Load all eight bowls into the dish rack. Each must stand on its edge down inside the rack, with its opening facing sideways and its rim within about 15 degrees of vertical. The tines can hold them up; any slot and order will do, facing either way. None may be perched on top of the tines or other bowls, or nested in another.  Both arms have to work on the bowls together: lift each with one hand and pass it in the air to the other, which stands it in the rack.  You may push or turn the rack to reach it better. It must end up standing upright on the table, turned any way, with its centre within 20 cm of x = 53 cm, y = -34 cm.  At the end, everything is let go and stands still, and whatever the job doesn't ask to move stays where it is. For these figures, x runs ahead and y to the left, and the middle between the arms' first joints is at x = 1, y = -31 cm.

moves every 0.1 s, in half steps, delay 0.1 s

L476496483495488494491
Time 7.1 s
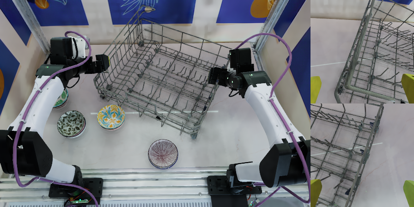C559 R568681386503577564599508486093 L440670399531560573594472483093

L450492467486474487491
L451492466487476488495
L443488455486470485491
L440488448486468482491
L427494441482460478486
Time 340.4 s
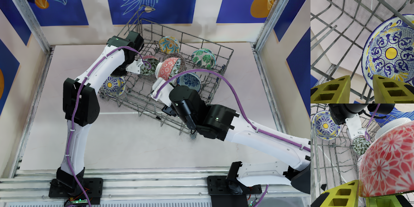C559 R508660360462541583561444556006 L450698410458583537502542409024

L504552512491502496500
L505552509491502496500
L505556509491502496500
L505558511491504496500
L506558508492504497500
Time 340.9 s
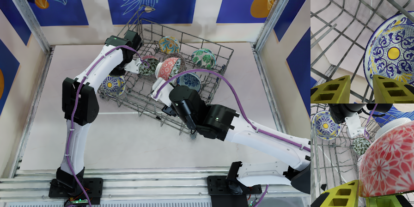C559 R508660360462541583561444556006 L449699412458583537503541409024

L505560506492502497500
L506558504490502498500
L509554504492502497500
L509552504492502497500
L509550504492502497495
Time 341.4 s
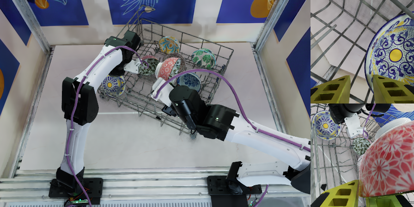C559 R508660360462541583561444556006 L448700412458583537503541409024

L509550504492502497495
L509550504492502497492
L507546505492502497495
L505530504495502498494
L502510504
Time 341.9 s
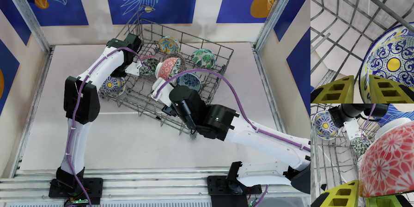C559 R508660360462541583561444556006 L449706413459585534502538408015

L501496502500500500494
L500492500502500499495
L500492500502500499495
L501492502502500499495
L501492502502500499495
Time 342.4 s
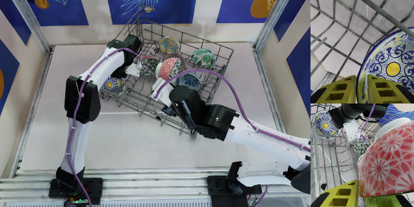C559 R508661360462542583561444556006 L449707413460585533502537407011

L501492502502500499506
L501492502
L501492502
L501492502
L501492502
L501494502
L501494502
L501494502
L501494502
L501494502
L501494502
L501494502
L501494502
L501494502
L501494502
L499484498506484499500
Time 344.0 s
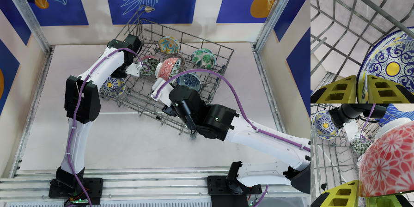C559 R508661360462542583561444556006 L449707413460585533502537407011

L500476496512468496500
L501468493519458497500
L497474490523454502500
L491478482524456508506
L491478478527458513500
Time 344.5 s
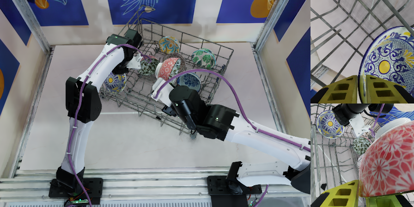C559 R508661360462542583561444556006 L451701414461585535521545413007

L492476475532462515500
L489470474537464515506
L493466472542470517500
L498462479547474517500
L498468487539482514500
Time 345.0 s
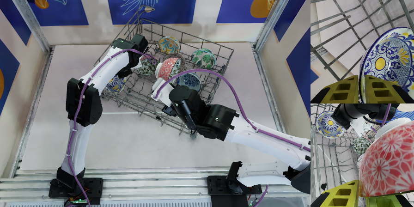C559 R508661360462542583561444556006 L451698410450576541534561428005

L496472497530486510500
L493476504522490507500
L492478502517492507500
L489480496513494509500
L488480495510494511500
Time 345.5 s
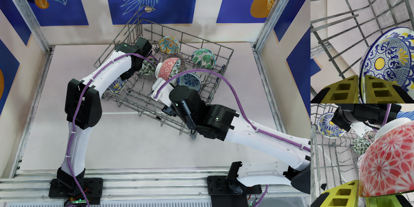C559 R508661360462542583561444556006 L452696410447571546537568437005

L490480494509496509500
L493482495506498508500
L493484495503500505500
L496488497
L497494499
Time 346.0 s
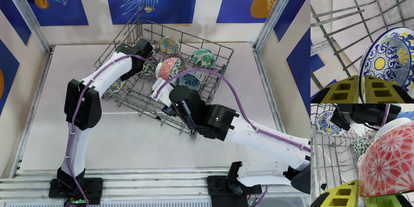C559 R508661360462542583561444556006 L451694409443567548535572440005

hold
hold
hold
R501500502492504515495 L509492500505498506490
R505500504487508531495 L516480501514496511496
R505500504482512545495 L521462505525494505497
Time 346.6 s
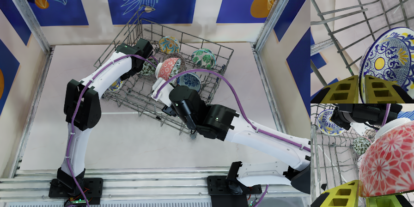C559 R508661360462542582562446556006 L451693409442565549534574442005

R502496504478512554495 L522450511532494497497
R498482501481512564495 L514434513535496485497
R496466502482512570495 L507418514537500476497
R496462502483512572495 L511402508532512470497
R495460503482510574495 L518400504522522469497
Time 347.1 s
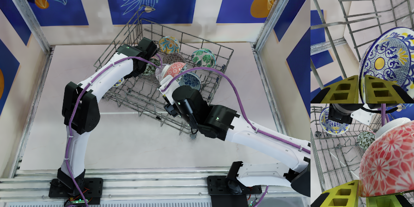C559 R510666361461545581578469555006 L454684409444559558537581454005

R492464502483508569495 L536410509513528473497
R492464502485506564495 L555424515504528478497
R491462500487504558495 L564436519499528480497
R491460500489504557495 L564434510499532480497
R493460499489504557495 L563454497492536484497
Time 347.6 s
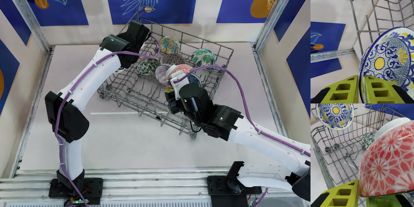C559 R511666363455542579587499549006 L458660408460557571544581461005

R493460499490504555495 L562476489486538487497
R494460501490504555495 L551458476490542485497
R494458501489504557495 L542440468495546482497
R494458501491502552495 L532440466497542481497
R494456501490502555495 L518432457500546482497
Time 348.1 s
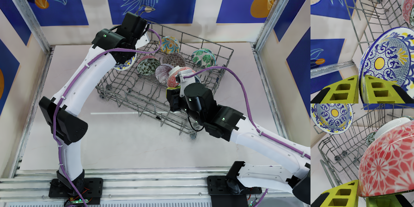C559 R511666364452539578587524542006 L464652404477562575540576449005

R494456501489502557495 L512440453498550483497
R493458499492500551495 L514464466495544487497
R496456500491500554495 L506472463498548487497
R494454501491500556495 L502482456497552490497
R496452500494500550495 L511488468500546491497
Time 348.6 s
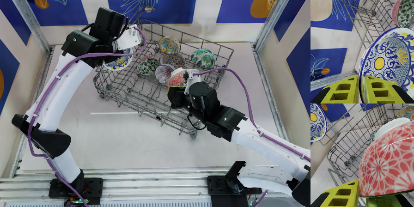C559 R512667365448537577582547533006 L460641392496564577532574441005

R494452501493500553495 L511478465507550487497
R494450501491498556495 L510486459509554487497
R496452500494498550495 L515494472507548487497
R496452500494498550495 L518496473513550486497
R493450499495496552495 L524504472516554487497
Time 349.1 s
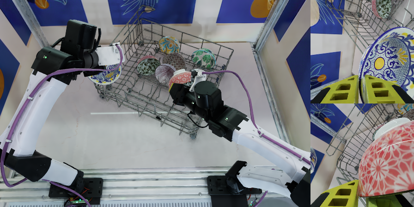C559 R514667367445533577571567522006 L452642380510567574519572433005

R496450500496496549495 L522516473514552488497
R497448499496496549495 L525514474519550488497
R497446499496496549495 L531516477522550486497
R497446499495496552495 L533526477522552486497
R498446501495496552495 L534530478522548486497
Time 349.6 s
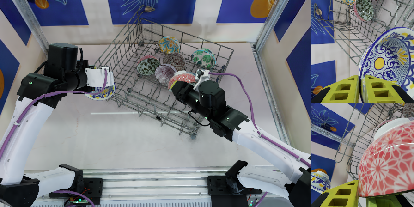C559 R515667369442529576556582512006 L447653368523567570505571430005

R498448501495494552495 L537530484522546486497
R498446501497494551495 L539530485524544486497
R499446503497494551495 L541532488522540486497
R499446503497492551495 L542534490522538486497
R499446503497492551495 L543534492521536485497
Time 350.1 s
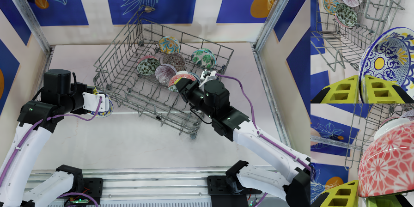C559 R517667372440523577537593500006 L446669359533567567494572431005

R500448504496492549495 L543538492521532485497
R501452506496492549495 L545538491521528485497
R502454508495490547495 L546536490521526485497
R478464527501490538495 L544508502519524484497
R453472544507490528495 L543480514519522484497
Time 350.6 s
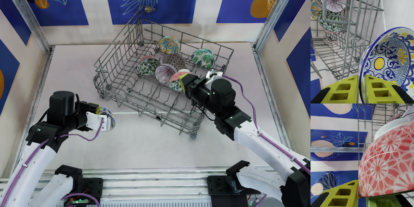C559 R520665376438516577514599491006 L446686352537566565490573432005

R440474553513490520495 L541460524519520484497
R430460551516490519495 L540460522517520485497
R418430546524492521495 L540466518515520486497
R409412546529494521495 L539468516512520485497
R434410534529496521495 L537470515511518486497
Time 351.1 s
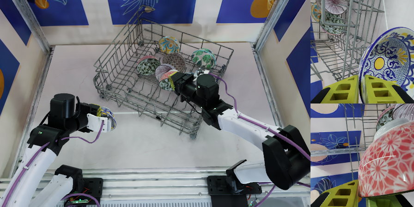C559 R510675386436520575512598484006 L447685352539563567489576436005

R439424535525500519495 L532474511510516488497
R436436537522502516495 L524478508508512489497
R422444542519500515495 L515482503507508492497
R435444531519498515495 L510488502504504495497
R451448527519500515495 L504494500
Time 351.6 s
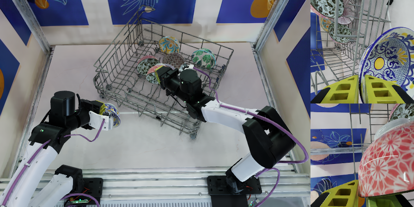C559 R497675392436516575511599488006 L451682354547558567489579439005

R459448525517500516495
R458448524517500516495
R458450519517498516495
R463448515517498516495
R467446515517498516495
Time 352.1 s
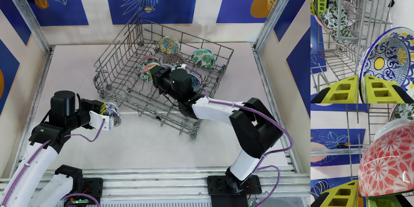C559 R491678396437516576511599489006 L452682354548557567489579440005

R469444514516498514495 L496500500
R471442513514496515495 L496500500
R468444512514496515495 L496500500
R470448511514496515495 L496500500
R472450507514496515495 L496500500
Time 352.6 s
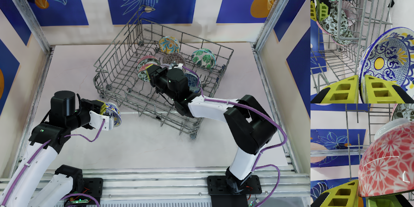C559 R488679398438515577511599490006 L452682354548557567489579440005

R478448505514496515495 L496500500
R479442504514496515495 L496502500
R481442503514496515495
R481442503514496513495
R481442503514496513495
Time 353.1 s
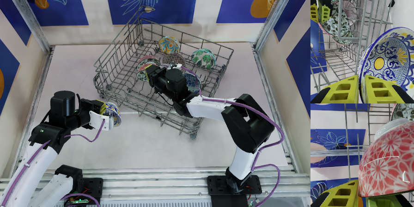C559 R487680398438514577510599490006 L452682354548557567489580441005

R483448502514496513495
R489464501509496509495
R493486499505498504495
hold
R497506499
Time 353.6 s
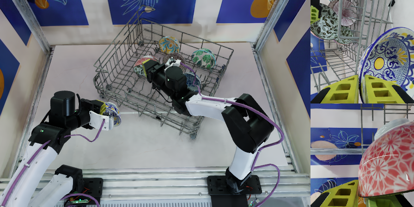C559 R485672399437505577504600497006 L452682354548557567489580441005

R499504498
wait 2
R501524497496498500495
R501544497494496501495
R501560497493498499495
R504572495492498497495
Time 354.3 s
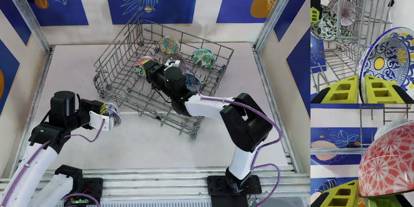C559 R485674399436505577503600496006 L452682354548557567489579440005

R508564494492498497495
R506558490493500495495
R504548489495500494495
R504544489495500494495
R503546487494500492495
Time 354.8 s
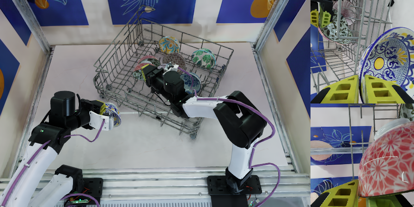C559 R484680399435507576504600494006 L452682354548557567489579440005

R504548487492502493495
R505550484492504493495
R508552485490506494495
R511554486490508494495
R515548490490508494495
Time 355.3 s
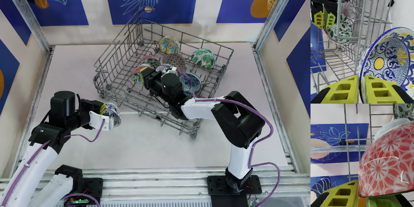C559 R482683397434509575505600492006 L452682354548557567489579440005

R517540494493508495495
R517534498495508494495
R517534498495506494495
R516534496495506494495
R516534496495506494495
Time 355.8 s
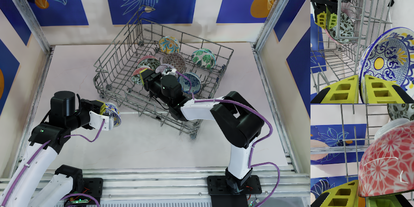C559 R482685397435510576505599491006 L452682354548557567489579440005

R513530498495506496495
R508518498
R504506500
R502500499
hold
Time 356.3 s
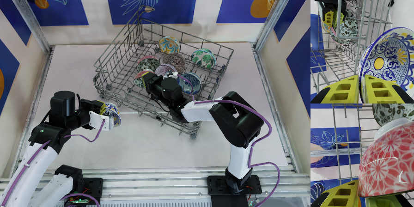C559 R484689396438514577507599488006 L452682354548557567489579440005

hold
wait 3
R498510501495498496495
R496522502491496491495
R493532504489494488495
R490540507487494484495
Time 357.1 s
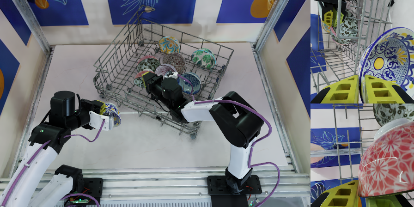C559 R484689396438514577507599488006 L452682354548557567489579440005

R489542510486492482495
R488536513487492484495
R486526512489492488495
R487526509489492488495
R490524507490492489495
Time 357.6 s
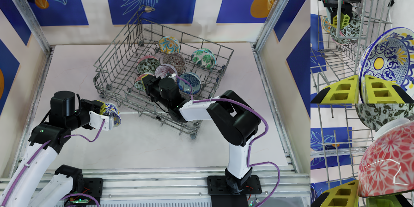C559 R483695397438522576513598482006 L452682354548557567489579440005

R488522508488492486495
R488520511485492483495
R485520514483490480495
R486520516482490478495
R491520513485492479495
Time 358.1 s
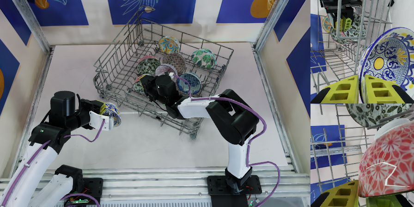C559 R481698398438530573518595477006 L452682354548557567489579440005

R496518509487492484495
R498514505492492488495
R498508505495494491495
R499506507495494491495
R498506505496494493495
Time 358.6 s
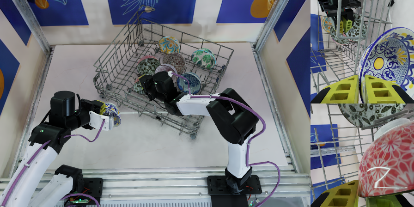C559 R481700399439536571523593473006 L452682354548557567489579440005

R500506504496496493495
R499504503
hold
hold
hold
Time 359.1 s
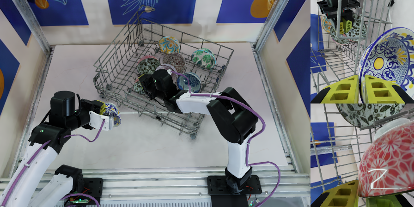C559 R480700399438539568527592472006 L452682354548557567489579440005

hold
R502500499501500502514
R500500500501500502511
R500500500501500502508
hold
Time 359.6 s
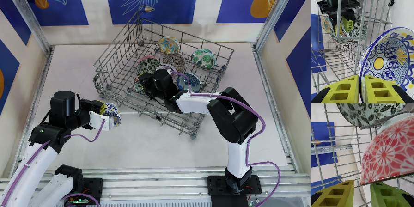C559 R480700399438539568527592472017 L452682354548557567489579440005

R502504499
R502504499
R505504493
R508504485
R511500477
